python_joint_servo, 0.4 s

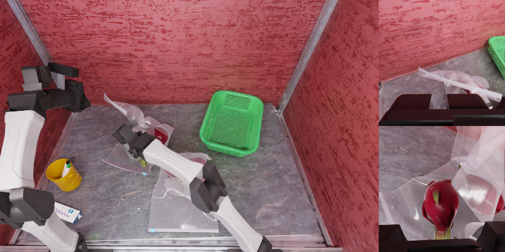R joints 55 140 135 -48 20 16, 374 140 97, 60 25 -76, 49 -87 10, 40. L joints 7 98 116 -54 24 16, 441 301 327, 78 -31 -55, -37 -93 0, 0. Camera -119 -61 886, 64 -1 -77, 0 -100 1
right.servo_j([0.954, 2.452, 2.354, -0.843, 0.351, 0.287])
right.gripper.move(0.040)
left.servo_j([0.121, 1.717, 2.017, -0.942, 0.411, 0.286])
left.gripper.move(0.000)

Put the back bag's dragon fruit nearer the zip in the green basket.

right.servo_j([0.937, 2.457, 2.226, -0.697, 0.331, 0.248])
